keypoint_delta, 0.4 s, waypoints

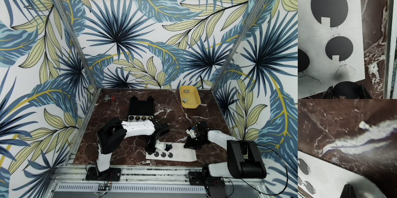R 257 856 320, -50 87 4, 86 50 -5, 0. L 14 828 281, -7 97 -23, -22 -24 -95, 33. Camera 870, 0 75 66, 100 -1 0

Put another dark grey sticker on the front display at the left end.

R501506495508506494508505493 L430442570514511524504499518
